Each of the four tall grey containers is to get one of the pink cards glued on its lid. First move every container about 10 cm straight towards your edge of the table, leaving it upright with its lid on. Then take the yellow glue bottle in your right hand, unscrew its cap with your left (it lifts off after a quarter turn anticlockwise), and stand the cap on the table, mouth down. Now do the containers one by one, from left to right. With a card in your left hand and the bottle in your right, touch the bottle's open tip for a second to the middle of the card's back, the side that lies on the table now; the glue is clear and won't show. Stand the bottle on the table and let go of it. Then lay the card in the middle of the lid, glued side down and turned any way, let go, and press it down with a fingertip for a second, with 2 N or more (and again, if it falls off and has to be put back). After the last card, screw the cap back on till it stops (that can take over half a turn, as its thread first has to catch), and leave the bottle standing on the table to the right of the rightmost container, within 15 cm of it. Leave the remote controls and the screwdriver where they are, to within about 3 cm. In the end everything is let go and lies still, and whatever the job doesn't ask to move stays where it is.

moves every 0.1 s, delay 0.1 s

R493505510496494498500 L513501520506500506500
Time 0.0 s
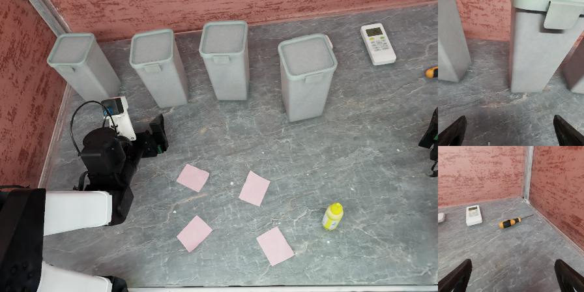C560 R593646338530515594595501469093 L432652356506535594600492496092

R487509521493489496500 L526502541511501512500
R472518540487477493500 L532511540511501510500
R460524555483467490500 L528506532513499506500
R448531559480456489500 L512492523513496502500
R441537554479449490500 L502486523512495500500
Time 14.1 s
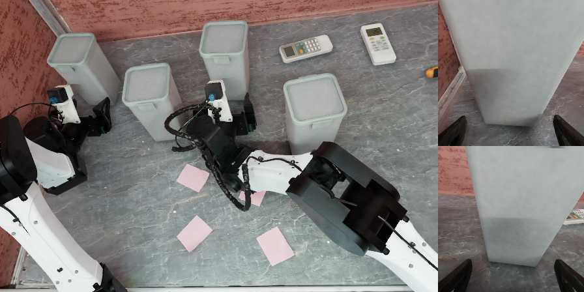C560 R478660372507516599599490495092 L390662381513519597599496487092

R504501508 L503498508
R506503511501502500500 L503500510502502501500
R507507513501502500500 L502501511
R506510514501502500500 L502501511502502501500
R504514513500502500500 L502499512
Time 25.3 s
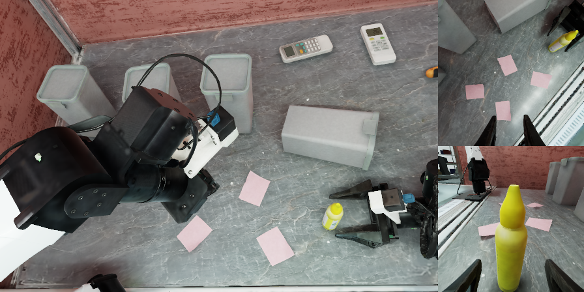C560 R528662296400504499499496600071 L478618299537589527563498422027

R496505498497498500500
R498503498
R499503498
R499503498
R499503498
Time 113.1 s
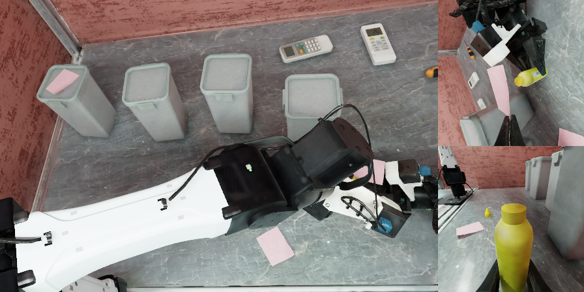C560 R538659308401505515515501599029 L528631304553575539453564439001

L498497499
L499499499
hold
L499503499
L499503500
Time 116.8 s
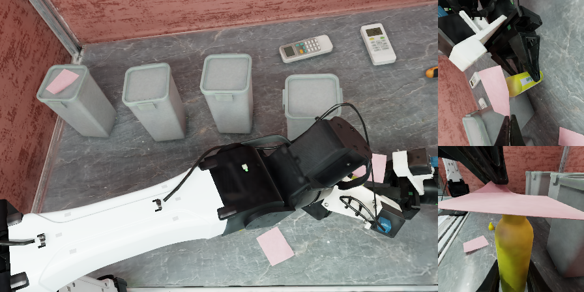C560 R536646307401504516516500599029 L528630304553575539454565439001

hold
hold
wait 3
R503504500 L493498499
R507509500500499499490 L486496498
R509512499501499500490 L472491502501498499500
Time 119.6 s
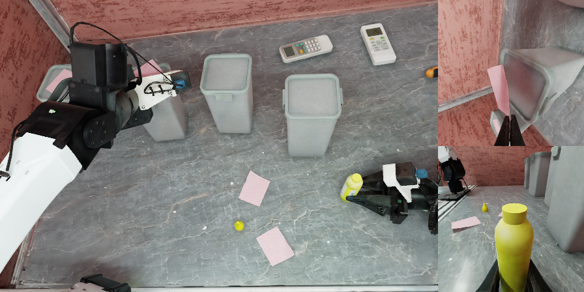C560 R538663309401504516516500599029 L440622351488566574513575436001

R500500498499500500529 L494505503
R500500499500500500520 L495500502
L495498502
L495498502
L495498502
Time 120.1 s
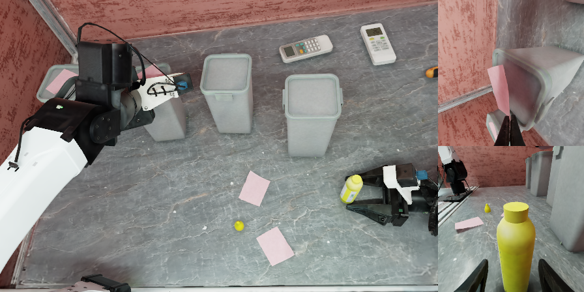C560 R538663308401504515515502599056 L439624352487567573513574435001

L496499501
L497500500
hold
hold
hold
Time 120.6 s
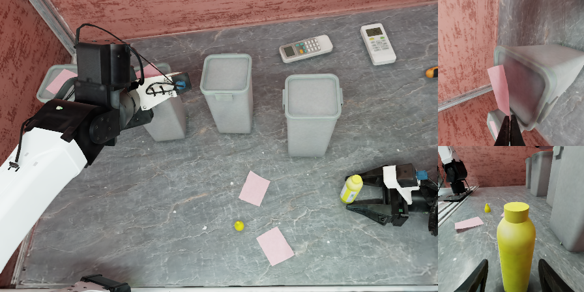C560 R538663308401504515515501599056 L438624352486566574513575435001

L500498499
L500498499
L500498499
L500498499
hold
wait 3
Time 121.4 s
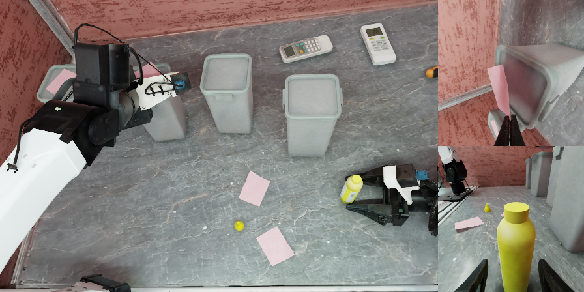C560 R538663308401504515515500599056 L438624352486565574513576436001

L500505500
L499508500498500501500
L499511500497500501500
L499512501497500501500
L499513501496500501500
L500515502496500501500
L501512502496500501500
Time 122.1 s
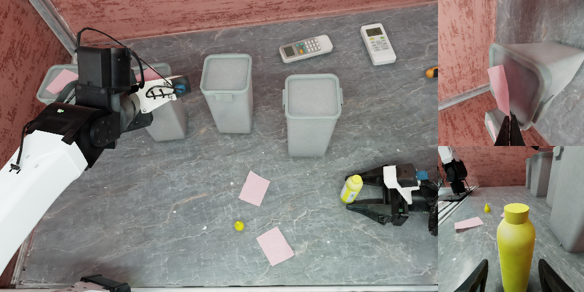C560 R538663308401504515515500599056 L438626352486567573513575435001

L501511502497500501500
L501509502497500501514
L501507502497500501513
L501504499499500501510
L502502497500501500500
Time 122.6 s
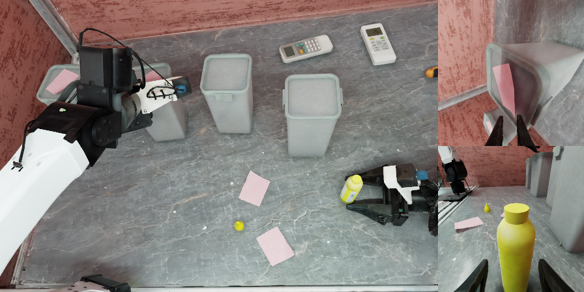C560 R538663308401504515515500599056 L437627352485567572513574434013

L503497494
L504492491503502499500
L504484491505502498500
L503481492506502498500
L505481500502502497500
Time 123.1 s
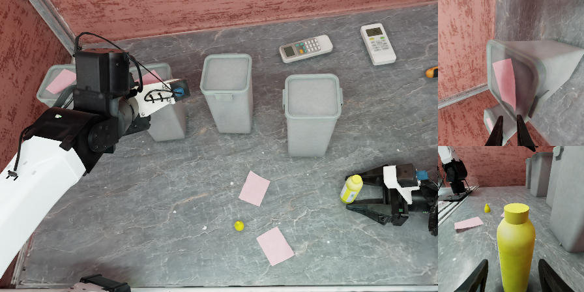C560 R538663308401504515515500599056 L437624349486565575513576437013

L506484506497502497500
L507488516487502496500
L508491524480502495500
L506499525473501494500
L506507519469501493500
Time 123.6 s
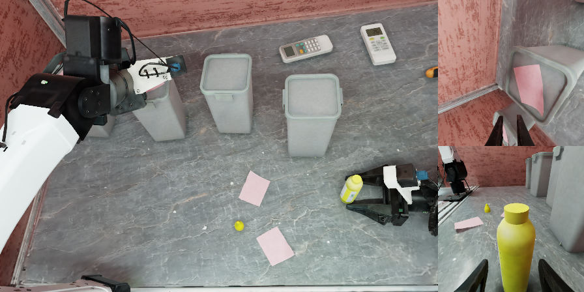C560 R538663308401504515515500599056 L438617359488573567515569429013

L507514509469502494500
L506517502471502494500
L505522491476502496500
L504523486481501497500
L503519484486501498500
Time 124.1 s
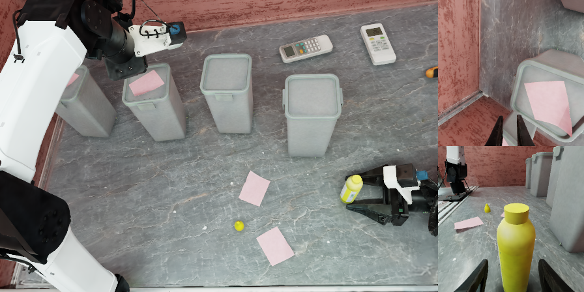C560 R538663308401504515515500599056 L439620365491589546517546413013

L504511489491501498500
L504506493494500498500
L504504495496500498500
L504504496496500498500
L504504497496500498500
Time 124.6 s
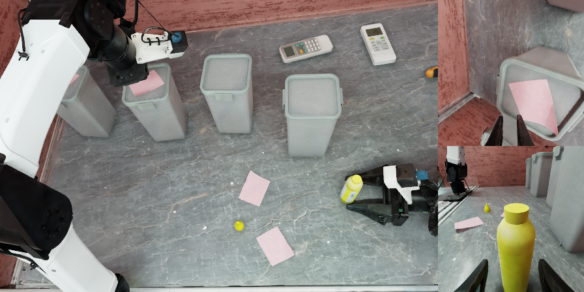C560 R538663308401504515515500599056 L439622363492591541517542411013

L504502498497500498500
L503501498
L502500498
hold
hold
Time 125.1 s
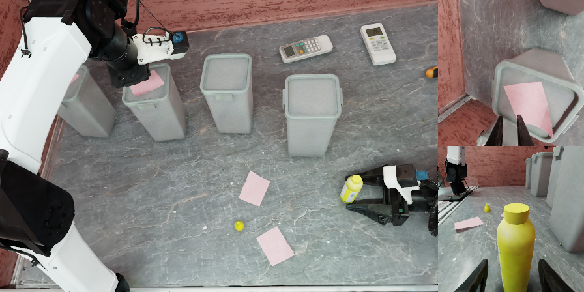C560 R538663308401504515515500599056 L440623362493592538518539410013

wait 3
L501504499499501500500
L501508497498501501500
L501513496496501501500
L501518494495501502500
L500521494494501502500
L500524494493501502500
L500522495493501502500
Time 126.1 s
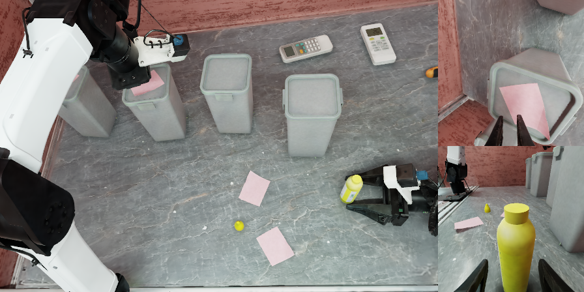C560 R538663308401504515515500599056 L440625361493593536518537409013

L500522495494501502500
L499521494494501502500
L499520493494501502500
L500516495495501501500
L500514495496501501500
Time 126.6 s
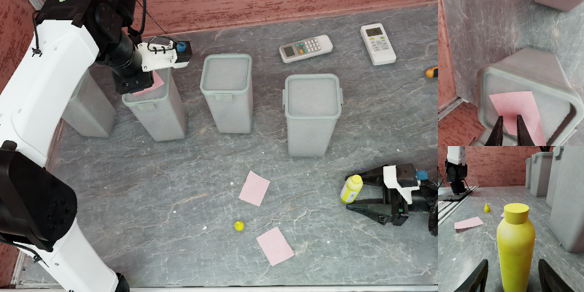C560 R538663308401504515515500599056 L440629361492594532517533407013

L500513495496501501500
L500513495496501501500
L500513495496501501500
L500513495496501501500
L500513495496501501500
L500513495496501501500
L500512495496501501500
L499512495496500501500
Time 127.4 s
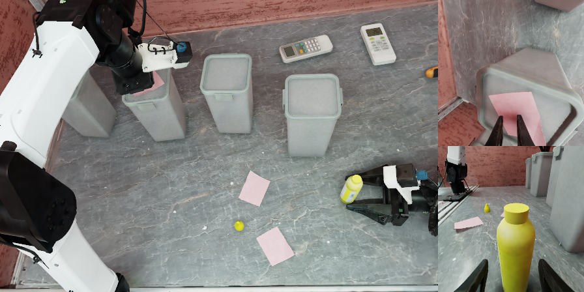C560 R538663308401504515515500599056 L440629361492594533517534408013

L499512495495500501500
L500512495495501501500
L500512495495501501500
L500512495495501501500
L499512495495500501500
L499512495495500501500
L500512495495501501500
L500512495495501501500
L499512495495501501500
L500512495495501501500
L499512495495500501500
L499512495495500501500
L500512495495501501500
L500505496497501501500
L500498498499501501500
L500488498502500500500
L500478499505500499500
L500467497508501499500
L500457495511501498500
L502449492513500497500
L506443490515499496500
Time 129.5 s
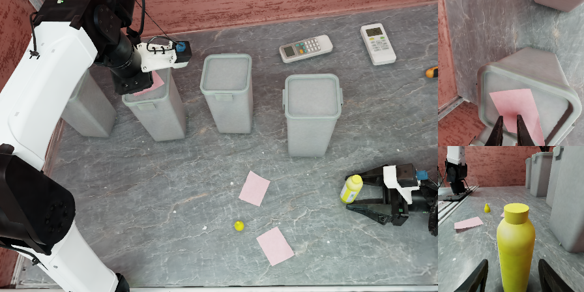C560 R538663308401504515515500599056 L440626360493593536517536408013

L530451487513495494509
L552461485510491492509
L568476479505487491505
L570487475502483490500
L563501471499478492500
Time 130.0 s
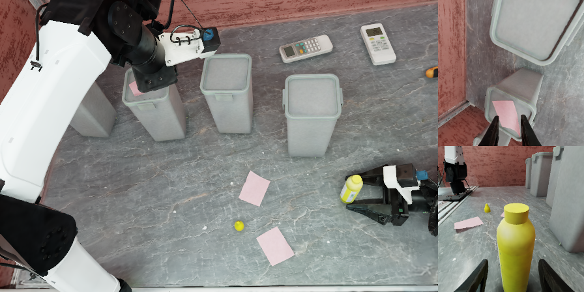C560 R538663308401504515515500599056 L463616352501591542523541412022

L558511467497476494500
L552516461497475496500
L549516458498475497500
L543518455500474499500
L539523453500474501500
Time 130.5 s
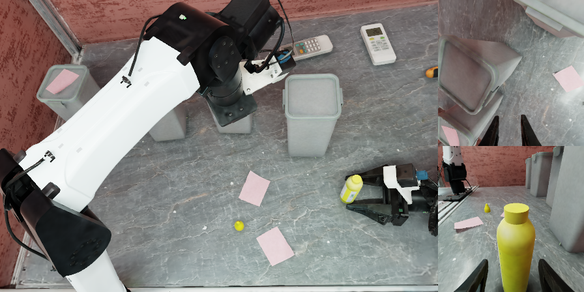C560 R538663308401504515515500599056 L490627334497595532541531414022

L534527449502474503500
L529530447503473505500
L522533443505472506500
L517534443507472507500
L512535441510471506500
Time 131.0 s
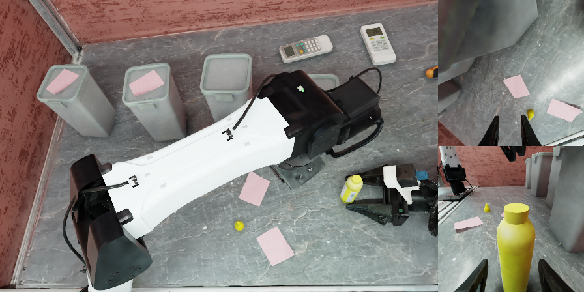C560 R538663308401504515515500599056 L508642309485595528558532425022

L509534441512471506500
L505534441516469504500
L503533441518468503500
L497532452519470500500
L494529462518474498500
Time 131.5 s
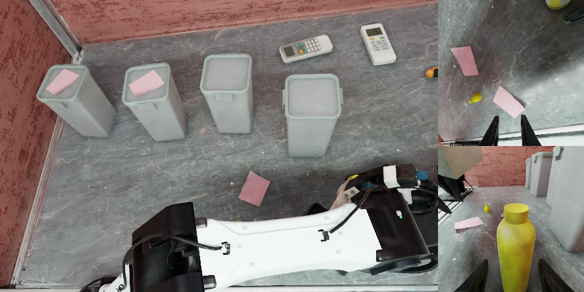C560 R538663308401504515515500599056 L517660281472590532575542449022

L489522485515482495500
L489516504512489492500
L492507513509494494500
L500493513507497493500
L507481513506498493500
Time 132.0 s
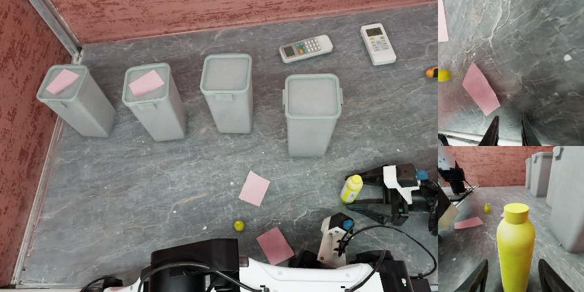C560 R538663308401504515515500599056 L513672275469588536582544463022

L503480512506499495500
L499481512505499498500
L498480511505499498500
L497482509504500499500
L497487506503500500500
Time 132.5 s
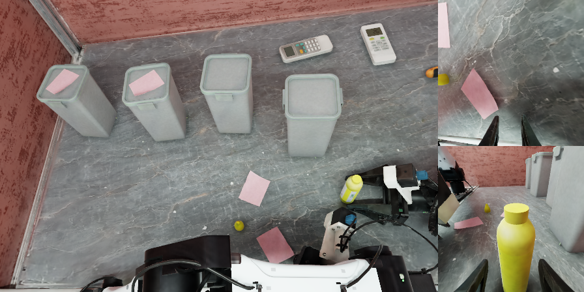C560 R538663308401504515515500599056 L514669278474589538585540466022

L496494503
L497499501
hold
hold
hold
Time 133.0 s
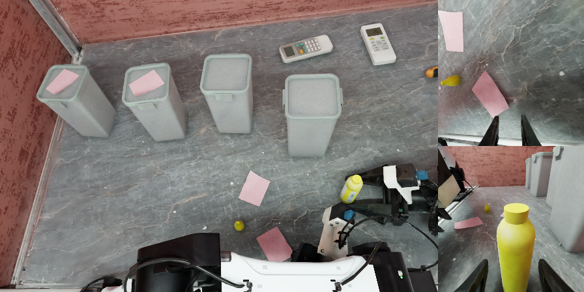C560 R538663308401504515515500599056 L513667278473588540584542466022

hold
L501502499
L501502499
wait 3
L500503501500499501500
L498504503
L496506506500498502500
L494508507500497503500
L493512507500497504500
L493515505499498506500
L492517504499498507500
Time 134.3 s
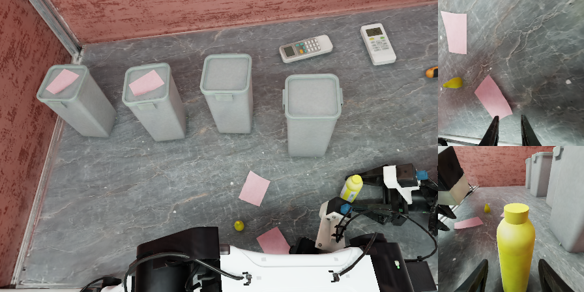C560 R538663308401504515515500599056 L512667281471587539585542469022

L492518503499499507500
L493515503499499506500
L494512502499499505500
L495510501499499504500
L495509500499500504500
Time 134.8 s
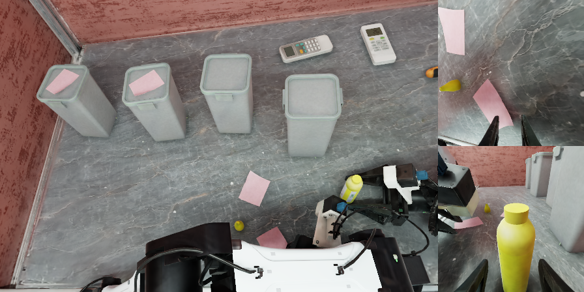C560 R538663308401504515515500599056 L511671282467586538584546470022

L496508499499500503500
L496508499499500503500
L496508499499500503500
L496507499500500503500
L497506499
L498503499
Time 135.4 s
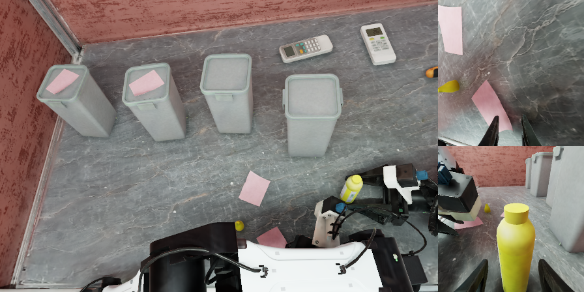C560 R538663308401504515515500599056 L510672282465586538583547470022

L498502499
L498502499
L498502499
L498502499
L498502499
L498502499
L499501499
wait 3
L498503500499500500494
L497505500499500500494
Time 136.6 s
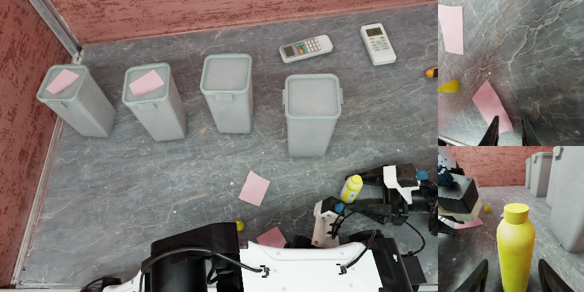C560 R538663308401504515515500599056 L510672283464585538583548471020

L497506501499500500493
L499507500
L500507500498500498486
L502507499498500497488
L504505499497499496495
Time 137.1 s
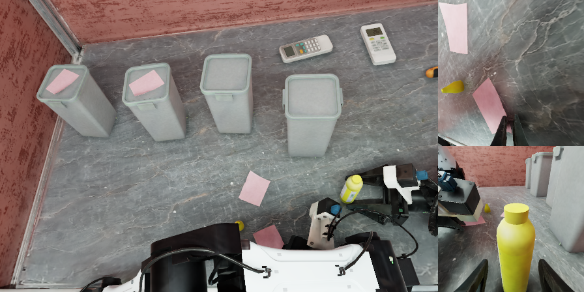C560 R538663308401504515515500599056 L507673283461583541580552470005

L506506499497499495500
L506502499496498495500
L507498499496498495496
L502486497496499495496
L498475496496500494496
L504462498491515490497
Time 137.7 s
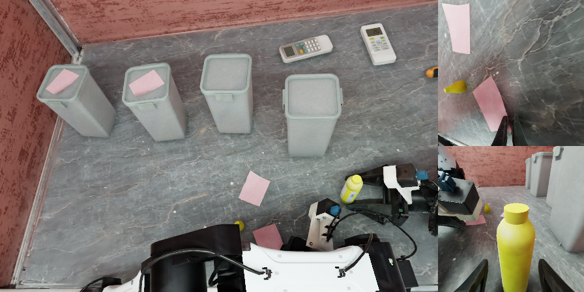C560 R538663308401504515515500599056 L506672283461582541580553470002

L512451499486530486500
L522443504485545482500
L530439508487555479500
L532441510493562479500
L534443511498565479500
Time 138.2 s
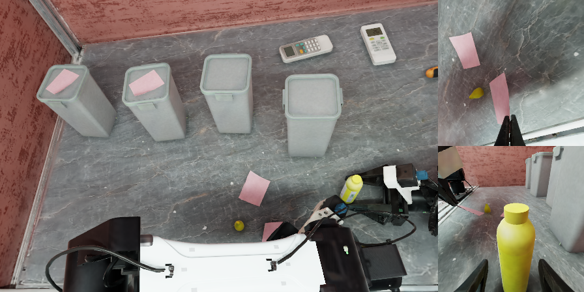C560 R538663308401504515515500599056 L506655282492593537562534429001

L535442511506567479500
L537437512513568478500
L537431511522568477500
L538425511529567476500
R500500500500500500460 L537420510536563475500
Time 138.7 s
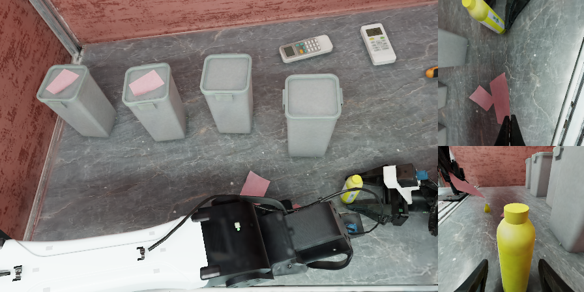C560 R538663308401504515515500599056 L508641285534588533500535406001

R500500500500500500460 L536416510542559475500
R500500500500500500477 L536427510536545478500
R500500500499500500487 L535438511529532481500
R500500500500500500487 L535453512519519485500
R500500500499500500487 L533463513512511487500
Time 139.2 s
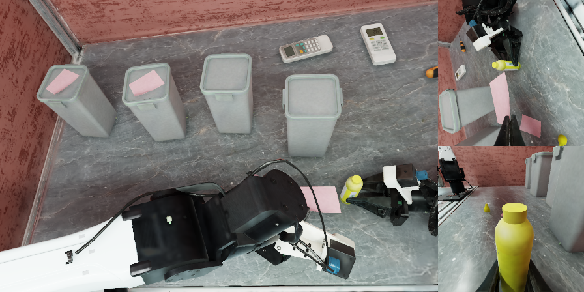C560 R538663308401504515515501599029 L512629289559573534462562431001

R500495500 L533468515508505488500
R500491500 L534464517506503487500
R500487500 L535459518505501485500
R500486500 L534459519505501484500
R500492499 L534462518505501485500
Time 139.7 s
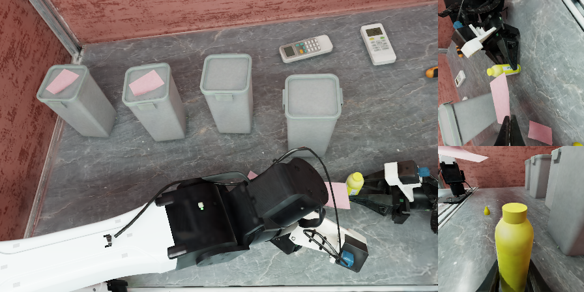C560 R538660309401504515515500599029 L518634293555577533457560433001

R500497498 L533465518505501486500
L534465519505500486500
L534465520505500486500
L533465519505500486500
L532465519505500486500
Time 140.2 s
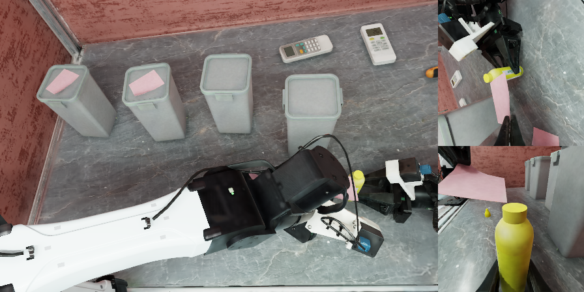C560 R538659309401505516516502599029 L522639297551580533456557431001

L528461515505501484500
R499498497 L527457513506501483500
R498497497502498501490 L527453512506501481500
R498497497502498501490 L527452511506502481500
R498497498502498501490 L527452511506502481500
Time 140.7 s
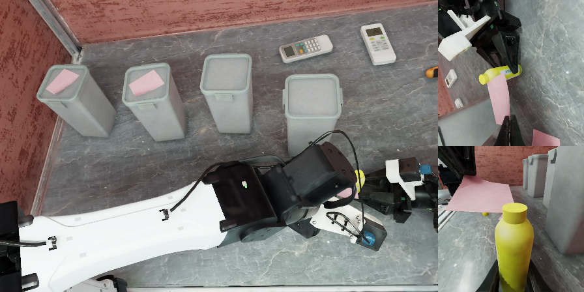C560 R538660309402505517517502598029 L523641298548581532455555430001

R499497498 L527452511507501481500
R499498498 L526454510507501482500
R498498498 L525459508506502483500
R498498497 L523464506506502484500
R498498498 L520473502504503486500
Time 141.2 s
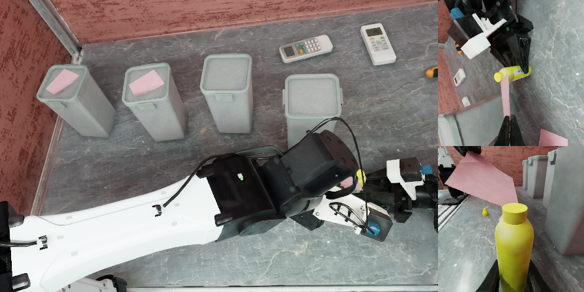C560 R538659309401504516516501599029 L525633303554576537461561432001

L515486497502503491500
R500502503 L512494493500503494500
R501503505500503498490 L509498492498503496500
R502503506499503498490 L502503495
R504503507499504499490 L491510503499497504500
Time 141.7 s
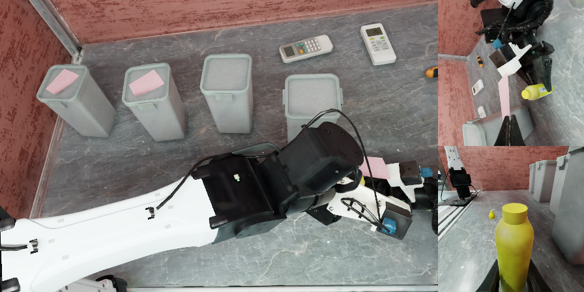C560 R537658307401503512512500599029 L533627300566567534464568436001

R504503506498503499490 L487512507499495506500
R503502505499503499490 L487512507500495506500
R502502503 L488512507500496506500
R502502502 L490511505500497506500
R502501500 L492509502500498505500
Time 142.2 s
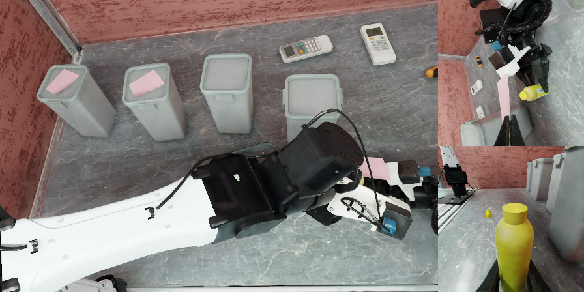C560 R537659308401504515515499599029 L531628301564569535465567434001

L495507500500499503500
L498505500
L499503499
hold
hold
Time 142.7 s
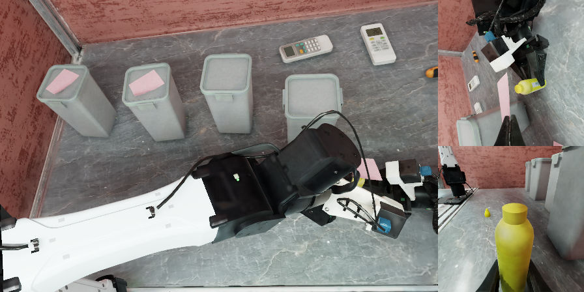C560 R538659309401504515515500599029 L530630301561570536463565434001

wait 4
R498496499
R497491498
R496485498
R495478499
R494475500
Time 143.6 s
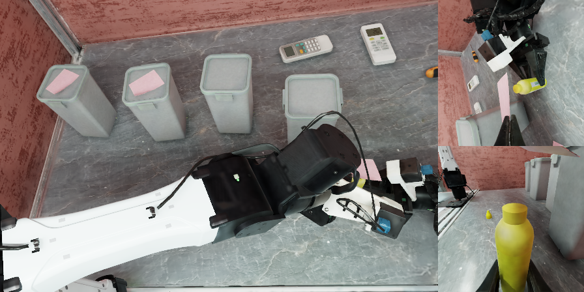C560 R538656308401504516516502599029 L529630301561571536463565434001

R493476499
R493481499
R494485499
R495490499
R496491499
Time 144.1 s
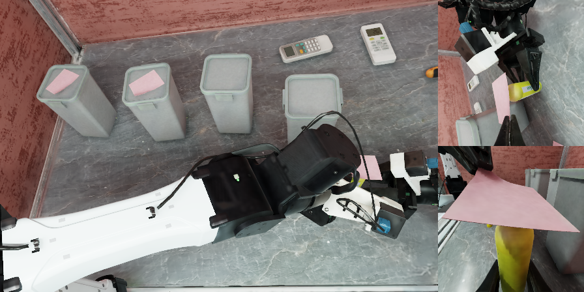C560 R536649308401504516516500599029 L529630301561571536463565434001

R496494499
R496496500
R496497500
R497498500
R497498500
